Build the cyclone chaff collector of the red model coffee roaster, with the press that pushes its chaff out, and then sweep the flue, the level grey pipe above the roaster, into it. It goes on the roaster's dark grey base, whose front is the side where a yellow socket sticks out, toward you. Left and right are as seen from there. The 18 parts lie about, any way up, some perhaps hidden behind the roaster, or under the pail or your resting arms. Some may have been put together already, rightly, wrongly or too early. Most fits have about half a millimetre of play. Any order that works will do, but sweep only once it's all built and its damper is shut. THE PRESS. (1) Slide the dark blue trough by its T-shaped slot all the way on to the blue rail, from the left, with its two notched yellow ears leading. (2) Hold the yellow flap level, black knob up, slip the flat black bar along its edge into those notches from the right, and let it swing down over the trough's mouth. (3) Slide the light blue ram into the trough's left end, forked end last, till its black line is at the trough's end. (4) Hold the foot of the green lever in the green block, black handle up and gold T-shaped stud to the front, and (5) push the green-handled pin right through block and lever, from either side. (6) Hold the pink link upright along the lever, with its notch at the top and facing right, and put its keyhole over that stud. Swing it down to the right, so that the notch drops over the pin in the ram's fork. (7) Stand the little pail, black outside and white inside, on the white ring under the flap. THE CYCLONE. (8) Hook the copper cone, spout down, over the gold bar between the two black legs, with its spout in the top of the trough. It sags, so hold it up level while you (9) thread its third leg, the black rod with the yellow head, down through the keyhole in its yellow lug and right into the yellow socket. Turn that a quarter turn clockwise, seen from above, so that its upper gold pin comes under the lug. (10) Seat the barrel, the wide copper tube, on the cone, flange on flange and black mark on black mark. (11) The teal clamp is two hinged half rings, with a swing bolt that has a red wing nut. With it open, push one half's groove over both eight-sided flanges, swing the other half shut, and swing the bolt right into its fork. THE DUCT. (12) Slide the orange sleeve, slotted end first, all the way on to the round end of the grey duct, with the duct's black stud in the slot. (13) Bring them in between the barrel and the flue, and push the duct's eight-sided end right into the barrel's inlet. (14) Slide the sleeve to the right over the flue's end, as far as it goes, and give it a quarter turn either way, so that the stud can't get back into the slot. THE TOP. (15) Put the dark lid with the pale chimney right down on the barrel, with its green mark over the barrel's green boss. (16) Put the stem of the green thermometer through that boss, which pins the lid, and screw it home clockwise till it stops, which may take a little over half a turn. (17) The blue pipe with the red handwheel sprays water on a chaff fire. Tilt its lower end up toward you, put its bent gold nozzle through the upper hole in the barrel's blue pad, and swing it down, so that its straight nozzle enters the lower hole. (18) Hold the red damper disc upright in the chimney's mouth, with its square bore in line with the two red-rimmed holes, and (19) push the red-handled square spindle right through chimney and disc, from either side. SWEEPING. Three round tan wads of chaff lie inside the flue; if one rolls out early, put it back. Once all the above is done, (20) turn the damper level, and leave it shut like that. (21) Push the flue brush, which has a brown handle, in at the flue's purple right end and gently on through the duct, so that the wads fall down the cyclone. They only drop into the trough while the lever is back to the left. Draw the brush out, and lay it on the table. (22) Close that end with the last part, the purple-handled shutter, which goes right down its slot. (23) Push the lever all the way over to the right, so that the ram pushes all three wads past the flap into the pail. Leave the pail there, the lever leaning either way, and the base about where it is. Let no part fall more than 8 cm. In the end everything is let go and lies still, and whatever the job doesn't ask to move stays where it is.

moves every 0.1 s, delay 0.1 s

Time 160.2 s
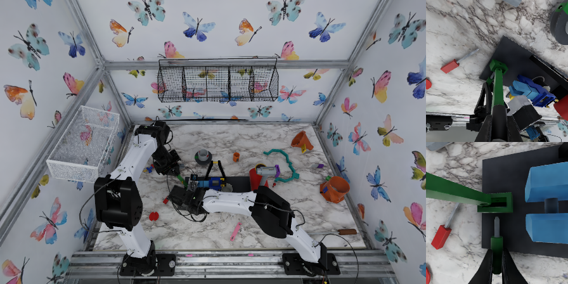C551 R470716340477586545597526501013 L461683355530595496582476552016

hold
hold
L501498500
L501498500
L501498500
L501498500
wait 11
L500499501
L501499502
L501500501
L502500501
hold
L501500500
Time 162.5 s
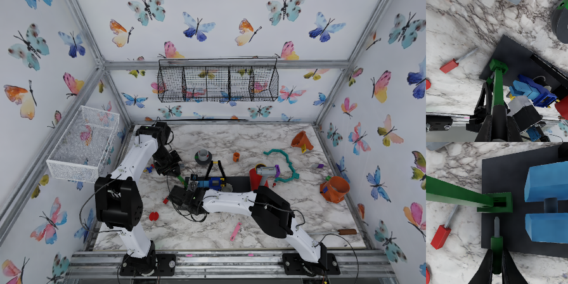C551 R470716340477586545597526501013 L461684355530595495582476551016

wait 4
L500501501
L500502501501500500490
L500502501
L500503500
L500502500
L500503499
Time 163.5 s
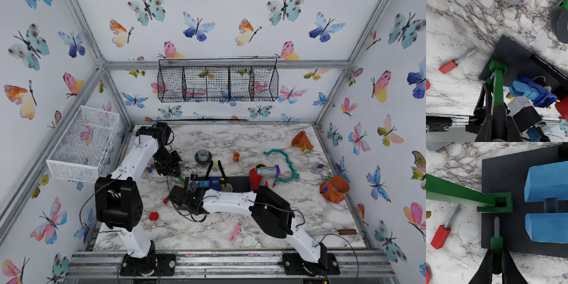C551 R470716340477586545597526501013 L462684355530595496583476551016

L500502500
hold
L501504501501500500490
L502506501
L502508501
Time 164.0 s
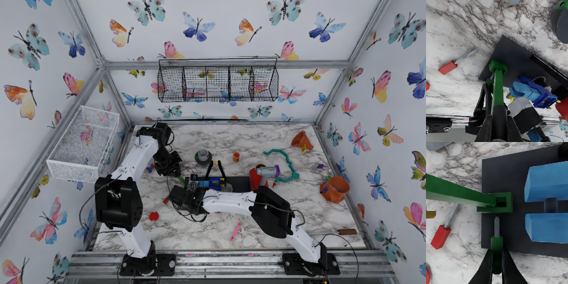C551 R470716340477586545597526501013 L462685355530595496583476551016

L503510501
L503511502
L500500500
L500500500500500500490
hold
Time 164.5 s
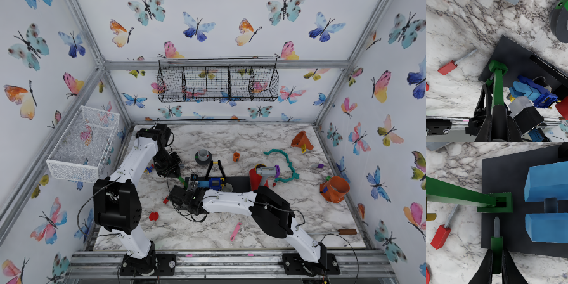C551 R470716340477586545597526501013 L462685355530595498583475550016

hold
L500501499499500500490
L500501499498501501490
L500501501
L500501504
L501503506500501500490
L502507507
L502510506
L503513504
L502514504
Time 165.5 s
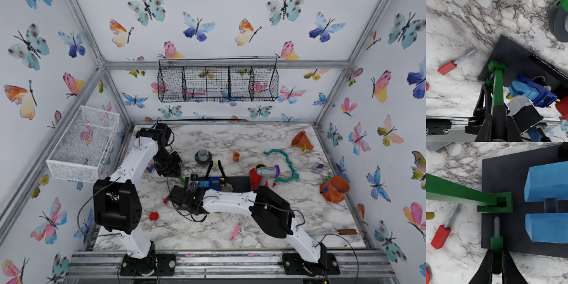C551 R470716340477586545597526501013 L462684355530595498583475550016

L502514504
L501514504
L501515504
L500500500500500500490
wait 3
L500503501
L500505502
L500507503499501500490
L500509503
L501511503499502501490
L500512504
L501513504
L501514504
L502515504
L502516504
L502517503
L502518503498501501490
L500500500500500500490
hold
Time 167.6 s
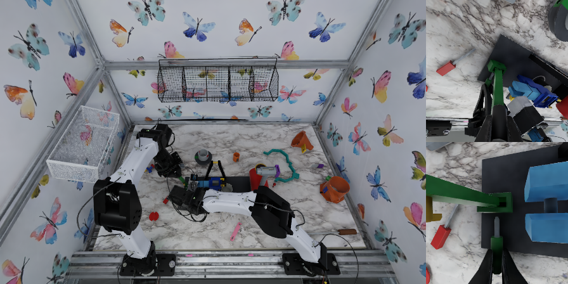C551 R470716340477586545597526501013 L463685355530595498583474549016

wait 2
L500503501
L500506502500502500490
L500508503499502501490
L501510503499503501490
L501511503499503501490
L501512504498503501490
L501513504
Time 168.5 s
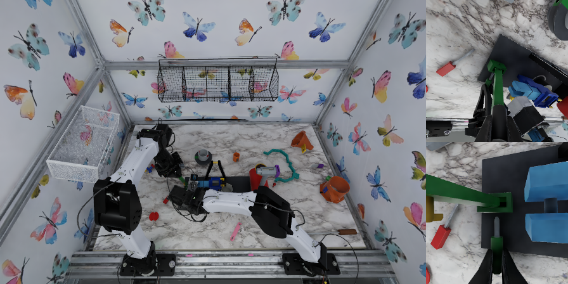C551 R470716340477586545597526501013 L463685355530595498584474548016

L501514504
L501514504
L501515504
L501515503
L501516502
L501516502
L501516502
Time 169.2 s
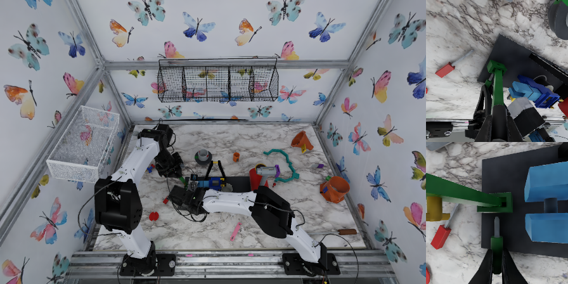C551 R470716340477586545597526501013 L463686355530595498584474547016

L500515502
L500515502
L500514502
L500514502
L500514502
L500513502
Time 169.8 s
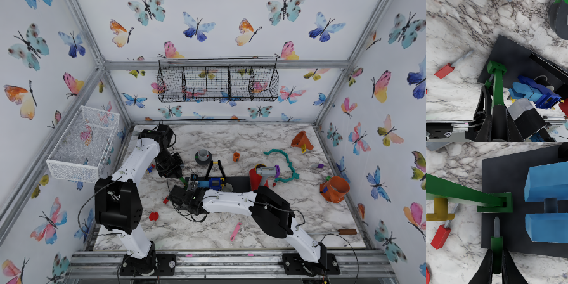C551 R470716340477586545597526501013 L463686355530595498585474546016

L500512502
L500511502
L500510502
L499510501
L499509501
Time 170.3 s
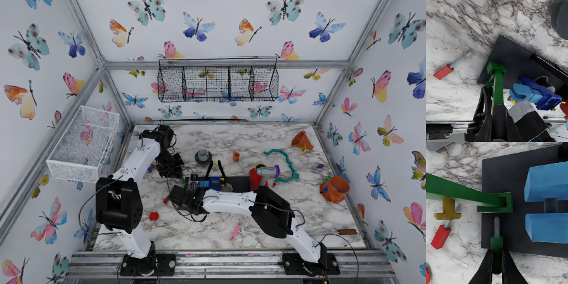C551 R470716340477586545597526501013 L464688355530595497585474546016

L499508501
L499506501
L498504500
L498500500
L498500500
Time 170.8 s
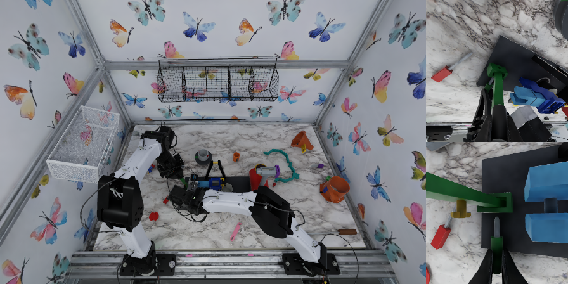C551 R470716340477586545597526501013 L464689355530595496585475547016

L497498499
L496496498499499501490
L495495499
L495494500500499501490
L496495501
L497496502502499500490
L497497502
L497498501
L498499501
L499500501
L499501500501499501490
L498502499
L498502499
L498502500
L498502500
L499502500
L499502500
L499502500
L498502500
L499502500
L498500499499500501490
L497499497
L496498499
L496497501
L496497501
L496497500
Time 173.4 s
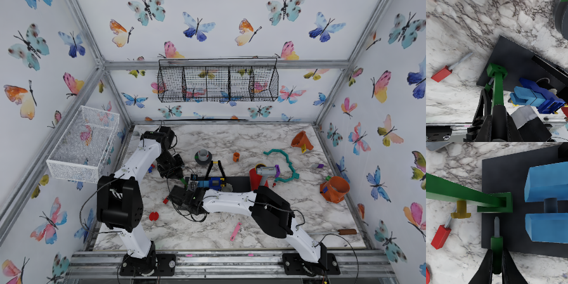C551 R470716340477586545597526501013 L464689355530595496585475547016

L496497500
L496497500
L496497500
L496497500
L497497500
L498497500
L498497500
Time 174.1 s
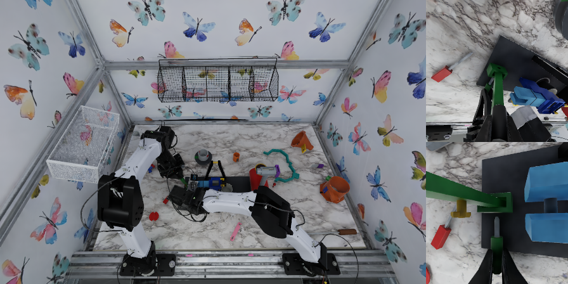C551 R470716340477586545597526501013 L464689355530595496585475547016

L499497500
L499497500
L499497500
L499497500
L499497500
L499497500
L500498500
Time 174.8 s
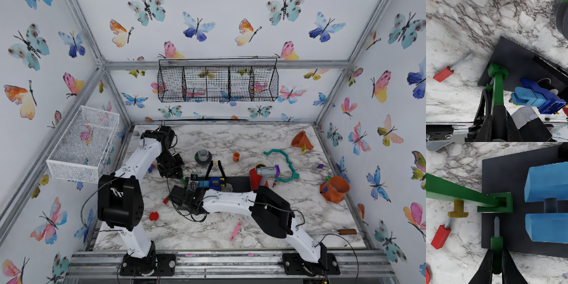C551 R470716340477586545597526501013 L463689355529596496585476546016

L500498500
L500498500
L500498501
L500498500
L501498501
L501498500
L501498501
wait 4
L500498500501502499490
L500496500502503498490
L500496500501503498490
L500497500
L501497500
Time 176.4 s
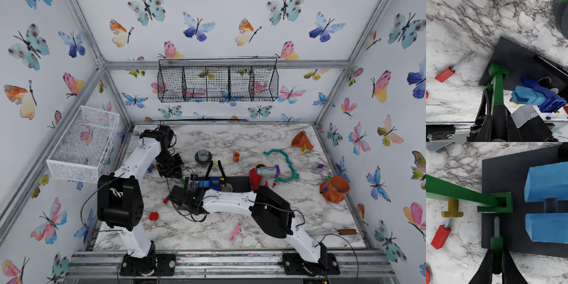C551 R470716340477586545597526501013 L463689356530595495586475545016

hold
hold
R500500502
R499499504499500500490
R499499504
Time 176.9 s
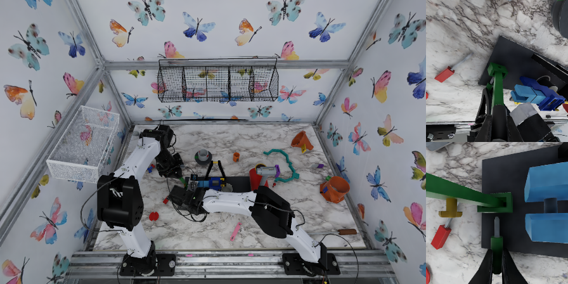C551 R470715340477586545597526501013 L463688356531595495586474544016

R499499505
R501503504
R502504503
R502505502
R501505501
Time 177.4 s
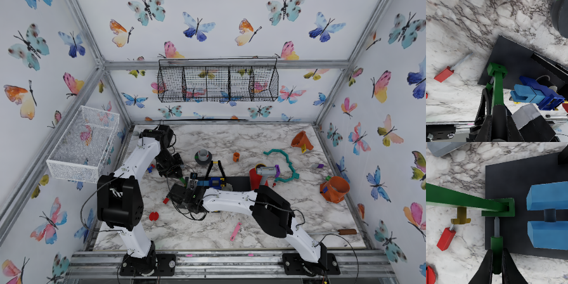C551 R470714341476585546596527500013 L463688356531595495586474544016

R501505501
R501505501
R501505501
R501505501
R501506501
R500505501
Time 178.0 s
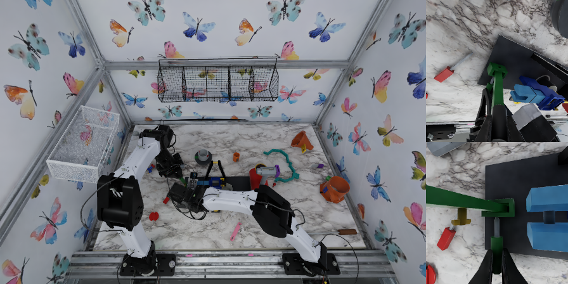C551 R470714341476586545596527501013 L463688356531595495586474544016

R500505501
R500505501
R501506501
R501505501
R501505501
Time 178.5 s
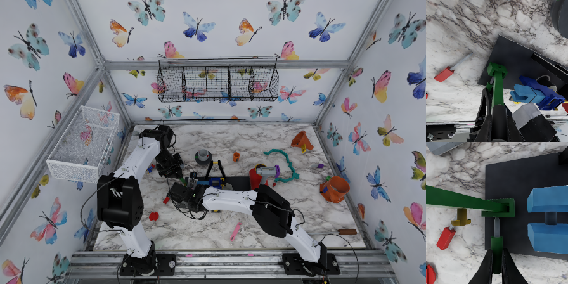C551 R470714341476586544596526501013 L463688356531595495586474544016

R500503501
hold
R499500498
R499500498
R499500498
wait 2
R500500501502500500490
R500500502
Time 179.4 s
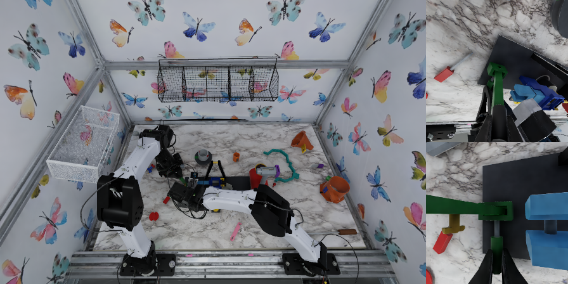C551 R470715342477586545597526500013 L463688356531595495586474544016

R500501503
R501501503
R501502504
R500501504
R500501504
